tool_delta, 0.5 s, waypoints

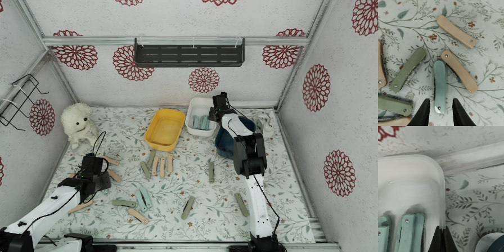R 150 829 772, 4 71 70, 98 12 -18, 6. L -370 825 395, -17 84 51, 95 1 31, 28. Camera 893, 0 77 64, 100 0 0

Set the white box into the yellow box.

R576491414500500500494 L500500500500500500499
